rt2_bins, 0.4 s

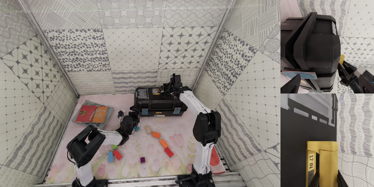R 550 -162 225, 66 43 -61, 68 0 73, 25. L 410 17 178, 93 -36 -7, 7 -1 100, 93. Camera -87 15 859, 69 -2 -72, -4 -100 -1

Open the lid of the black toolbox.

0 134 130 134 128 141 128 255 128 127 128 128 128 128 0
